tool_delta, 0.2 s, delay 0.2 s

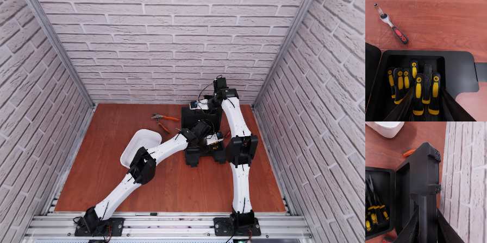R 111 708 647, -50 78 37, -11 -48 87, 24. L 173 866 497, 60 78 19, 19 9 -98, 43. Camera 901, 1 79 62, 100 -2 0

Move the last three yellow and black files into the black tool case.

R500500500500500500496 L502500503501500501496
